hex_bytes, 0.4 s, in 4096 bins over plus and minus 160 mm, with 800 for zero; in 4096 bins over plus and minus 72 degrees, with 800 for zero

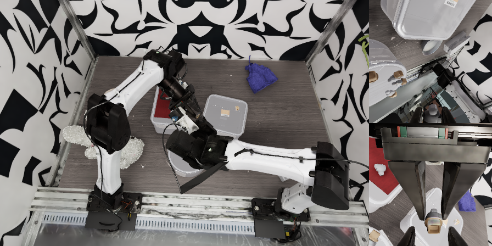R 39 638 350, 4 44 90, 71 -64 28, 32. L 36 647 388, 67 63 -40, 74 -62 27, 20. Camera 843, -1 88 47, 100 1 0

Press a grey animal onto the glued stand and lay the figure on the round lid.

7B485970982D83C80FA4087479D81785C83D84FFFF
